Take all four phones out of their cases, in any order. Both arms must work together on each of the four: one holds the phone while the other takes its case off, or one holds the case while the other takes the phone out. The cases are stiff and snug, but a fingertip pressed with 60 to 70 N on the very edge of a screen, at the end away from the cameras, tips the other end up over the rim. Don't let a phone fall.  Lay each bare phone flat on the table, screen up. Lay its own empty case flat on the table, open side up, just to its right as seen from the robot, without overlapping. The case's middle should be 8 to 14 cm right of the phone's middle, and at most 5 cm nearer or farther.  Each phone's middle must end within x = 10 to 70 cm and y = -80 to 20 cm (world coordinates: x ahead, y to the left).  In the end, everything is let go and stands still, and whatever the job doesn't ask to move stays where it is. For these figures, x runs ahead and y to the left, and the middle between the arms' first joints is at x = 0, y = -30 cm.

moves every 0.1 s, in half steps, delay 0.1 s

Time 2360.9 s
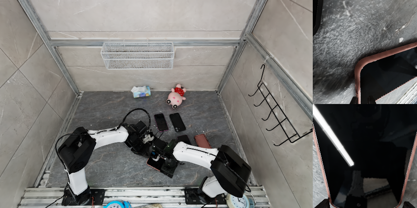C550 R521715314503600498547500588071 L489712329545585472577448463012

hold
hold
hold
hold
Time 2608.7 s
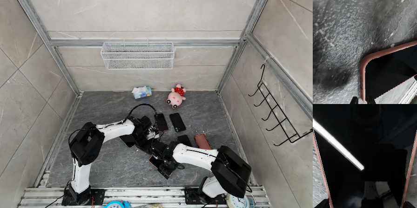C550 R519715313500600499568500574072 L492712334540584464566446447012

R507518496
R507518496
R507518496
R507518496
R507518496
R507518496
R507518496
R507518496
R510522494497500495500
R514526492496500493500
R516526491496500493500
R519530489495500491500
R522536487494500490500
R524536486494500490500
R524536486494500490500
R521532488494500490500
R519532489494500490500
R521532488494500490500
R522532487494500490500
R522532487495500491500
R522532487494500490500
R522532487494500490500
R521532488494500490500 L502500499
R522532487495500491500 L503502498
R522532487495500491500 L503502498
R522532487494500490500 L505502497
R521532488494500490500 L505502497
R521532488494500490500 L503502498
R522532487494500490500 L503502498
R522532487494500490500 L503502498
R522532487494500490500 L503502498
R522532487494500490500
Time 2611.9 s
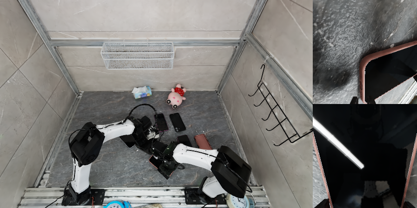C550 R519715313500600499567501574072 L492712334540584464566446447012

R522532487494500490500
R522532487495500491500
R522532487495500491500
R522532487494500490500
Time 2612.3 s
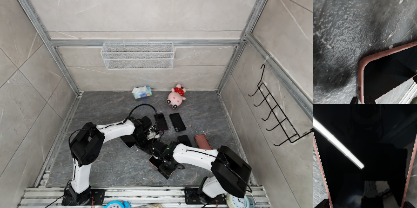C550 R519715313500600499567501574072 L492712334541584465566446447012

R521532488494500490500
R521532488494500490500 L500504500
R522532487494500490500 L502506499
R522532487494500490500 L503508498
R522532487494500490500 L504510495
R522532487494500490500 L504508495
R522532487495500491500 L503506498
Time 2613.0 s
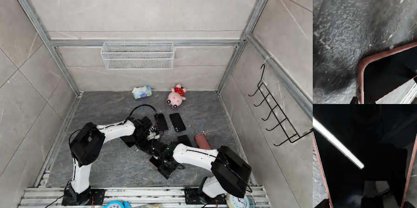C550 R519715313500600499567501574072 L493713333541584465565446447012

R522532487495500491500 L501504502
R522532487494500490500 L501504502
R521532488494500490500 L501504502
R521532488494500490500 L501504502
R522532487494500490500 L501504502
R522532487494500490500
R522532487494500490500
R522532487494500490500
R522532487495500491500
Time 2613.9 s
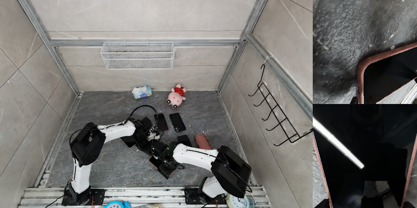C550 R519715313500600499567501574072 L493713333540584464566446447012

R522532487495500491500
R522532487494500490500
R521532488494500490500 L503500501
R521532488494500490500 L504502500
R522532487494500490500 L506504499
R522532487494500490500 L505508497
R522532487494500490500 L502506496
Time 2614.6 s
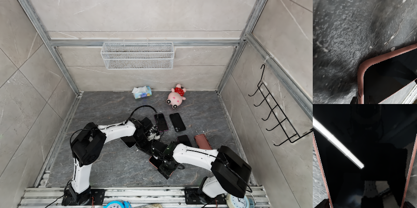C550 R519715313500600499567501574072 L493714333541584465566446447012

R522532487495500491500 L501504497
R522532487495500491500 L499502498
R521532488494500490500 L498504497
R521532488494500490500 L498504497
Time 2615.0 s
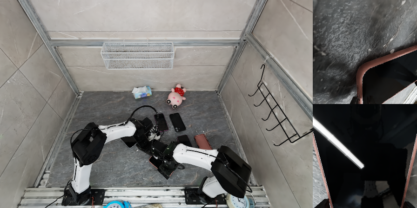C550 R519715313500600499567501574072 L494714333541584465565446447012

R521532488494500490500 L498504497
R522532487495500491500 L498504497
R522532487494500490500 L498502497
R522532487494500490500 L496504498
R521532488494500490500 L496504498
R522532487494500490500 L496504498
R522532487495500491500 L496502498
R522532487495500491500
R522532487494500490500
R521532488494500490500
R521532488494500490500 L500502500
R522532487494500490500 L502504499
R522532487494500490500 L503508498
R522532487494500490500 L505508497
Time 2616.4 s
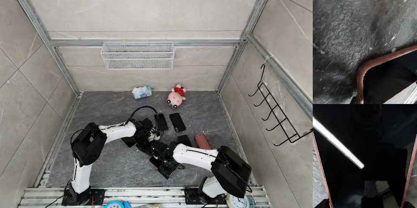C550 R519715313500600499567501574072 L494715332541584464566446447012

R522532487494500490500 L503508498
R522532487495500491500 L502504499
R522532487495500491500
R522532487494500490500
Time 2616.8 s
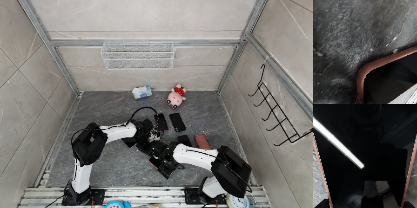C550 R519715313500600499567501574072 L494716332540584464566446447012

R519532489494500490500
R521532488494500490500
R522532487494500490500
R522532487495500491500
R522532487495500491500 L502502499
R521532488494500490500 L503504498
R521532488494500490500 L505506497
R521532488494500490500 L507508496
R522532487495500491500 L503508498
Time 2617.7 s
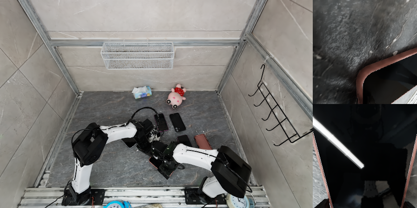C550 R519715313500600499567501574072 L494716332541584465566446447012

R522532487495500491500 L503506498
R522532487494500490500 L503506498
R521532488494500490500 L502506499
R521532488494500490500 L502506499
R522532487494500490500 L503506498
R522532487494500490500 L502504499
R522532487494500490500 L502504499
R522532487495500491500 L502504499
R522532487495500491500 L502504499
R522532487494500490500 L505516493
R521532488494500490500 L507526489498504501500
R521532488494500490500 L507526489
R522532487494500490500 L508534486
R522532487494500490500 L509542483499506503500
R522532487495500491500 L509540483499506503500
R522532487494500490500 L509540483499506503500
R522532487494500490500 L509540483499506503500
R521532488494500490500 L509540483499506503500
R522532487494500490500 L509540483499506503500
R522532487494500490500 L509540483499506503500
R522532487495500491500 L509540483499506503500
R522532487495500491500 L509540483499506503500
R522532487494500490500 L509540483499506503500
R521532488494500490500 L507534484499506503500
R521532488494500490500 L507534484499506503500
R522532487494500490500 L505532485499506503500
R522532487494500490500 L505530488499506503500
R522532487494500490500 L503526489499506503500
R522532487494500490500 L500500500500500500500
R522532487495500491500
R522532487495500491500 L500500500
R522532487494500490500 L499498498
R521532488494500490500 L497496499
R521532488494500490500 L497494499
R522532487494500490500 L496494500
R522532487494500490500 L496492500
R522532487495500491500 L494490501
R522532487495500491500 L494488501
R522532487494500490500 L494486501
R521532488494500490500 L492484502
R521532488494500490500 L492484502
R522532487494500490500 L492484502
R522532487494500490500 L492484502
R522532487494500490500 L492484502
R522532487494500490500 L492484502
R522532487495500491500 L492484502
R522532487495500491500 L492484502
R522532487494500490500 L492484502
R521532488494500490500 L492484502
R521532488494500490500 L492484502
R522532487494500490500 L492484502
R523532489500500496500 L492484502
R523530491504500500500 L492484502
R519530493509500504500 L492484502
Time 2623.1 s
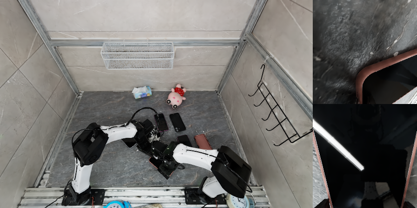C550 R519715313499600500568501574072 L495716332541584465566446448012

R520530495512500505500 L492484502
R520530498512502505500 L492484502
R521528500512502505500 L491484501
R521528500509502499500 L491484501
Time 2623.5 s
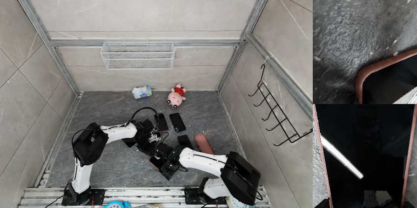C550 R519715313490599506567502574072 L495716332541584465566446448012

R521528497505502493500 L492484502
R521528497503502489500 L492484502
R521528497501502490500 L491484501
R521528497501502490500 L492484502
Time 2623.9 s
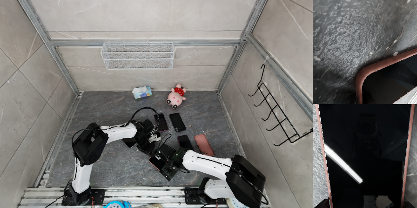C550 R519715313487599509567502574072 L495716332541584465566446448012

R521528497501502490500 L492484502
R521528497500502488500 L493484504
R521528497500502488500 L494486501
R522528499501502490500 L497486499
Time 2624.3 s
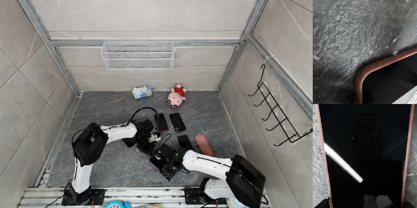C550 R519715313487599509567502574072 L494716331540584464566446447012

R522528499501502490500 L499488503
R521528497500502488500 L504488507
R521528497500502488500 L508488509504500495500
R521528497500502488500 L508490509504498495500
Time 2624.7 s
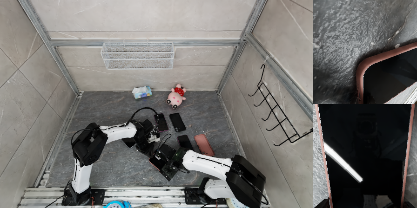C550 R519715313487599509567502574072 L493715330538585463566447447012

R521528497500502488500 L508494509
R521528497501502490500 L506496506
R522528499500502488500 L505500504
R522528499500502488500 L505500504
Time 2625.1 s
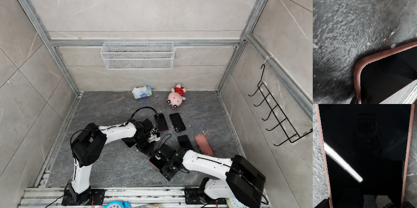C550 R519715313487599509567502574072 L493715331539585464566447447012

R521528497500502488500 L505500504
R521528497500502488500
R521528497501502490500
R521528497500502488500
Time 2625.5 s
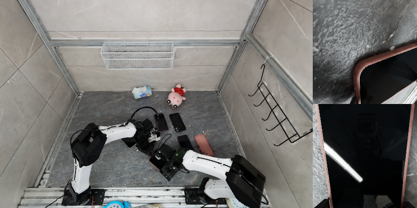C550 R519715313487599509567502574072 L494714331540584464566447447012

R521528497500502488500
R521528497500502488500
R521528497500502488500 L501514495498502501500
R522528499500502488500 L503528489499504503500
R521528497500502488500 L503528489
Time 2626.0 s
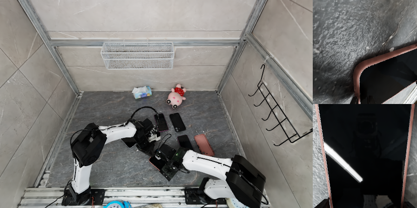C550 R519715313487599509567502574072 L494714332540584465566446447012

R521528497500502488500 L501538486498506504500
R521528497501502490500 L498546480497506506500
R521528497500502488500 L498552476495506507500
R521528497500502488500 L494552474494506510500
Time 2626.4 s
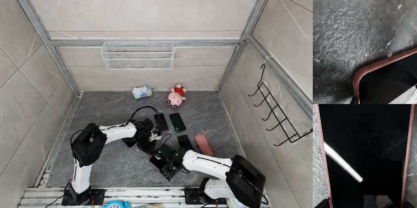C550 R519715313487599509567502574072 L496715333542584467565446446012

R522528499500502488500 L493554472493506511500
R521528497500502488500 L492554470493506511500
R521528497500502488500 L492556467492508510500
R521528497500502488500 L493560465492508510500
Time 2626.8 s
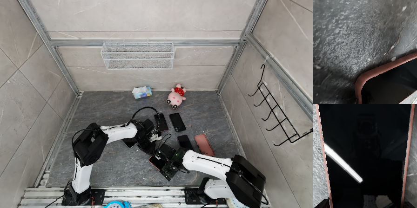C550 R519715313487599509567502574072 L496716333541585467565447445012

R521528497500502488500 L493564465491508512500
R522528499500502488500 L493564465491508512500
R521528497500502488500 L493564465492508510500
R521528497500502488500 L493564465492508510500
R521528497500502488500 L493564465491508512500
R522528499500502488500 L493562465493508511500
R522528499500502488500 L493562465492508510500
R521528497500502488500 L493564465491508512500
R521528497500502488500 L493562465491508512500
R521528497500502488500 L494566462491508512500
R521528497500502488500 L496570461491510512500
R522528499500502488500 L495574459491510512500
R521528497500502488500 L496578458491510512500
R521528497501502490500 L496576458491510512500
R521528497500502488500 L496576458491510512500
R521528497500502488500 L496576458491510512500
R522528499500502488500 L496576458491510512500
R522528499500502488500 L496576458491510512500
R521528497500502488500 L496576458491510512500
R521528497500502488500 L496576458491510512500
R521528497500502488500 L496576458491510512500
R521528497500502488500 L495576459491510512489
R521528497500502488500 L496576458491510512489
R521528497500502488500 L496576458491512512491
R522528499500502488500 L496576458493512511492
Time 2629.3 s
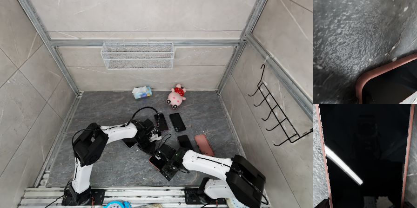C550 R519715313487599509567502574072 L496716333541585467565447445010

R522528499500502488500 L496576458493512511492
R521528497501502490500 L498578457493512511493
R521528497501502490500 L498578457493512511494
R521530497500502488500 L497578455493512511495
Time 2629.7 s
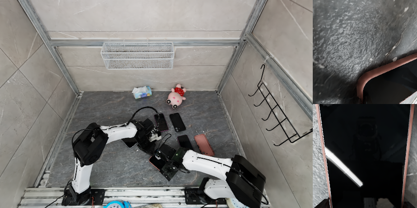C550 R519715313487599509567502574072 L496716333541585467565447446006

R521530497500502488500 L497578455493512511496
R521530497500502488500 L499578454493512511496
R522530499501502490500 L499578454493512511497
R521530497500502488500 L499578454493512511498
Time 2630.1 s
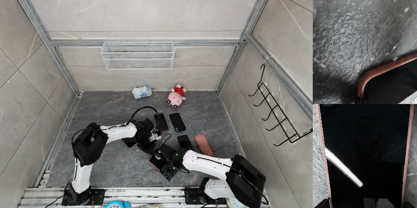C550 R519715313487599509567502574072 L495716334542585468566447446003

R521530497500502488500 L499580454493512511498
R521530497500502488500 L501580453493512511499
R521530497500502488500 L501580453493514511499
R521530497500502488500 L501580453493514511500
R522530499501502490500 L501580453493514511500
R521528497501502490500 L501580453493514511514
R523530496500502488500 L501580453493514511511
R521528497500502488500 L502578452492514510508
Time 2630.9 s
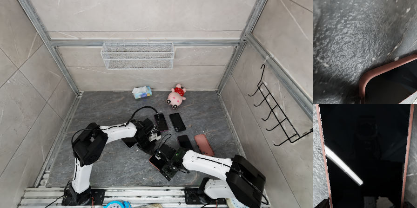C550 R519715313487599509567502574072 L495716335540586469567449445012

R521528497500502488500 L506576448489514509500
R521528497500502488500 L506576448489514509500
R521528497500502488500 L506576448489514509500
R521528497500502488500 L506576448489514509500
R521528497500502488500 L505576449489514509500
R521528497500502488500 L506576448489514509500
R522528499500502488500 L506576448489514509500
R521528497500502488500 L506576448489514509500
R521528497500502488500 L506576448488514507500
R521528497500502488500 L505576449489514509500
R521528497500502488500 L506576448489514509500
R521528497500502488500 L501558451489514509500
R521528497500502488500 L498542453489514509500
R521528497500502488500 L494526457489514509500
R522528499500502488500 L490510459489514509500
R521528497500502488500 L490512459488514507500
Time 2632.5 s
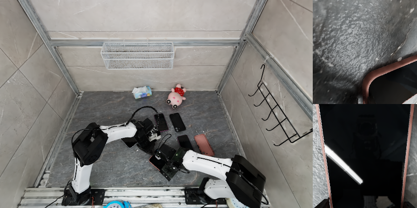C550 R519715313487599509567502574072 L495716334540586469566449444012

R521528497500502488500 L491514461488512507500
R521528497500502488500 L492516470490508506500
R521528497500502488500 L493516476491506505500
R521528497500502488500 L496516477492506502500
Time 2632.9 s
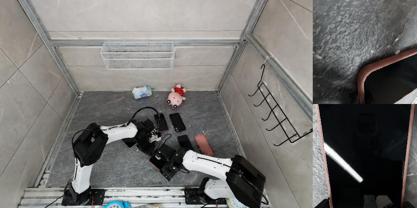C550 R519715313487599509567502574072 L494716332537586466566450444012

R521528497500502488500 L496516477492506502500
R521528497500502488500 L496514477492506502500
R521528497500502488500 L495514480493504504500
R521528497500502488500 L494514485493502504500
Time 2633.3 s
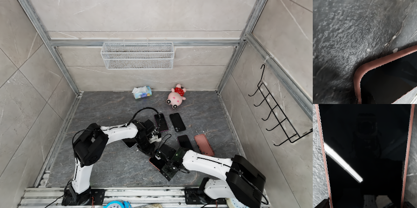C550 R519715313487599509567502574072 L494716331537586465565449443012

R521528497500502488500 L495514487495502503500
R521528497500502488500 L495514487495502503500
R521528497500502488500 L490496492495502503500
R521528497500502488500 L488478495495502503500
R521528497500502488500 L487480494495502503500
R521528497500502488500 L488482495495500503500
R521528497500502488500 L495484503
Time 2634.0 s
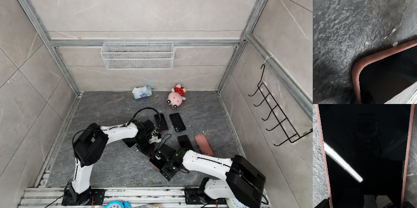C550 R519715313487599509567502574072 L493716329535586462564449443012

R521528497500502488500 L501484509
R521528497500502488500 L502484511
R521528497500502488500 L502484511
R521528497500502488500 L503486510
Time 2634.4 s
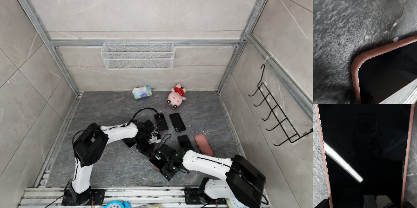C550 R519715313487599509567502574072 L492715329534586461565449443012

R521528497500502488500 L505488509
R521528497500502488500 L505490509
R521528497500502488500 L505490509
R521528497500502488500 L504492507
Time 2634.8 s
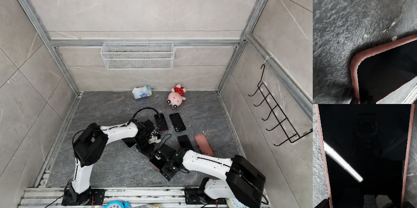C550 R519715313487599509567502574072 L492715329534586461565449444012

R521528497500502488500 L504492507
R521528497500502488500 L503494505
R521528497500502488500 L503494505
R521528497500502488500 L502494503
R521528497500502488500 L502494503
R521528497500502488500 L502496503
R521528497500502488500
R521528497500502488500
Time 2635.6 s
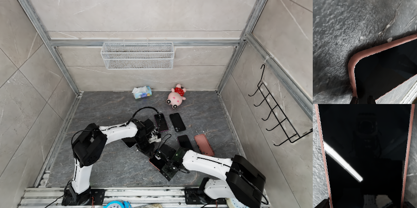C550 R519715313487599509567502574072 L493713330535586462564449443012

R521528497500502488500
R521528497500502488500
R521528497500502488500
R521528497500502488500
R521528497500502488500
R521528497500502488500
R521528497500502488500 L498502504497498499500
R521528497500502488500 L497500511496496498500
R521528497500502488500 L496500509
R521528497500502488500 L499498510496496498500
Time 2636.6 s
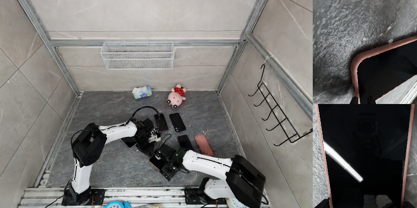C550 R519715313487599509567502574072 L492713331537585463565448445012

R521528497500502488500 L502498511496496498500
R521528497500502488500 L502498508
R521528497500502488500 L500502504
R521528497500502488500 L500506500
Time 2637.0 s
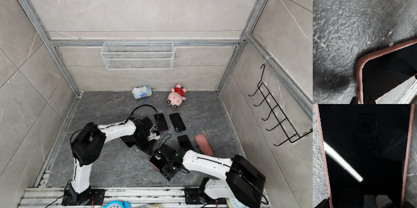C550 R519715313487599509567502574072 L492712333539584463565447446012

R521528497500502488500 L501506497
R521528497500502488500 L501506497
R521528497500502488500 L501506497
R521528497500502488500 L500506496
R521528497500502488500 L500508496
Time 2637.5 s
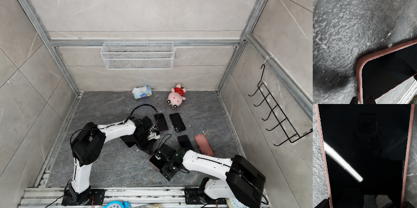C550 R519715313487599509567502574072 L493712333539584463565446446012

R521528497500502488500 L498508497
R521528497500502488500 L498508497
R521528497500502488500 L498506497
R521528497500502488500
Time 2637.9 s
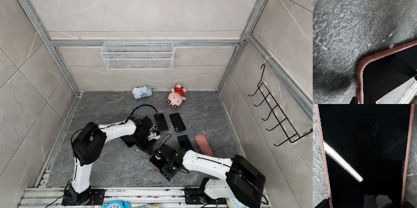C550 R519715313487599509567502574072 L493713333539584462565446447012

R521528497500502488500
R521528497500502488500
R521528497500502488500 L501502497
R521528497500502488500 L501504497
R521528497500502488500 L501504497
R521528497500502488500 L501506497
R521528497500502488500 L501506497
R521528497500502488500 L501506497
R522528499500502488500 L501506497
R521528497500502488500 L498504497
R521528497500502488500 L499504498
R521528497500502488500
R521528497500502488500
R521528497500502488500
R521528497500502488500
R521528497500502488500
R521528497500502488500
R521528497500502488500
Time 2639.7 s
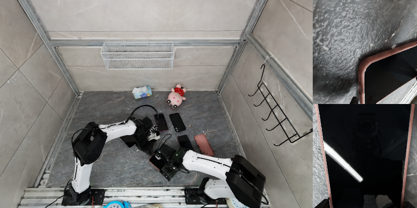C550 R519715313487599509567502574072 L493713333539584462566446447012

R521528497500502488500
R521528497500502488500
R521528497500502488500 L501502497
R521528497500502488500 L502504496
R521528497500502488500 L504506495
R521528497500502488500 L507506496
R522528499500502488500 L507504496
R521528497500502488500 L504502495
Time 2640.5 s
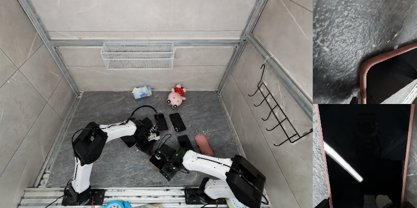C550 R519715313487599509567502574072 L493715332539584462566446447012

R521528497500502488500 L502500496
R521528497500502488500
R521528497500502488500
R521528497500502488500
R521528497500502488500
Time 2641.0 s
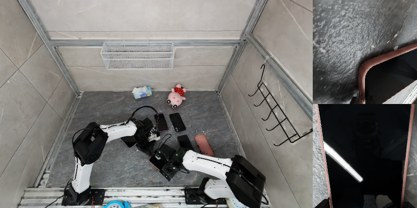C550 R519715313487599509567502574072 L493715332539584462566446447012

R521528497500502488500
R521528497500502488500
R521528497500502488500 L502502499
R521528497500502488500 L503504498
R521528497500502488500 L505506497
R521528497500502488500 L505508497
R521528497500502488500 L503506498
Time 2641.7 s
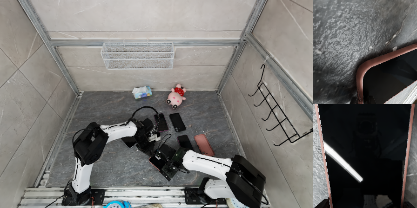C550 R519715313487599509567502574072 L494715331539584462565446447012

R521528497500502488500 L500506500
R521528497500502488500 L500504500
R521528497500502488500 L500504500
R521528497500502488500 L500504500
R521528497500502488500 L500504500
R521528497500502488500
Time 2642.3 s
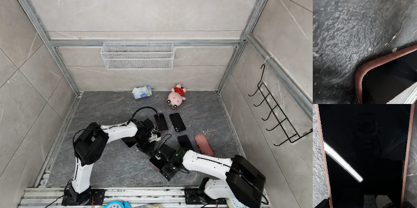C550 R519715313487599509567502574072 L494716331539584462566446447012

R521528497500502488500
R521528497500502488500
R521528497500502488500
R521528497500502488500 L500502500
R521528497500502488500 L502506499
R521528497500502488500 L502508496
R521528497500502488500 L502510496
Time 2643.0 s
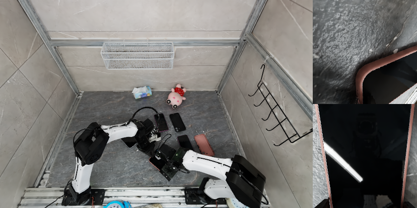C550 R519715313487599509567502574072 L494716331539584462565446447012

R521528497500502488500 L501508497
R521528497500502488500 L501508497
R521528497500502488500 L501508497
R521528497500502488500 L501508497
R521528497500502488500 L501508497
R523528496500502488500 L501508497
R521528497500502488500 L501506497
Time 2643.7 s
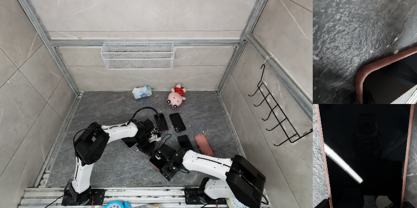C550 R519715313487599509567502574072 L494716331539584462566446447012

R521528497500502488500 L501506497
R521528497500502488500 L503516494
R523528496500502488500 L507528491501504502500
R523528496500502488500 L507526491
R521528497500502488500 L510534489
R521528497500502488500 L512540488503506501500
R521528497500502488500 L514546487503506501500
R523528496500502488500 L514546487503506501500
R523528496500502488500 L515550486503508501500
R521528497500502488500 L517556485504508502500
R521528497500502488500 L519562484504508502500
R521528497500502488500 L519564482505510501500
R523528496500502488500 L519564482505510501500
R521528497500502488500 L518564483505508501500
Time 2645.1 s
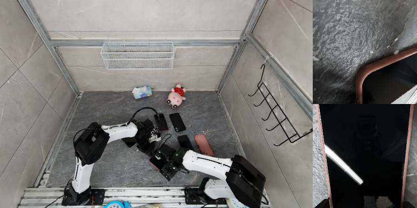C550 R519715313487599509567502574072 L494716331540584462565445448012

R523528496500502488500 L519564484504508502500
R521528497500502488500 L518564483504510502500
R523528496500502488500 L518564483504510502500
R521528497500502488500 L518564483505510504500
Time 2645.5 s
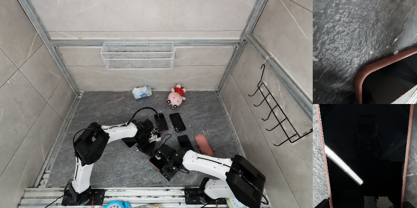C550 R519715313487599510567502574072 L495717331540584462565445448012

R521528497500502488500 L518564483505510504500
R521528497500502488500 L519564484505508504500
R523528496500502488500 L519568484505510504500
R523528496500502488500 L519572484506510503500
R523528496500502488500 L520574483506510503500
R523528496500502488500 L520578483507510505500
R521528497500502488500 L520578483507510505500
R523528496500502488500 L520578483507510505500
R521528497500502488500 L520578483507510505500
R523528496500502488500 L520578483507510505500
R521528497500502488500 L520578483507510505500
R523528496500502488500 L520578483506510503500
R523528496500502488500 L520578483507510505500
R521528497500502488500 L520578483507510505500
R523528496500502488500 L520578483507510505488
R521528497500502488500 L520578483507510505488
R523528496500502488500 L519574484507510505490
R523528496500502488500 L519576484507512505490
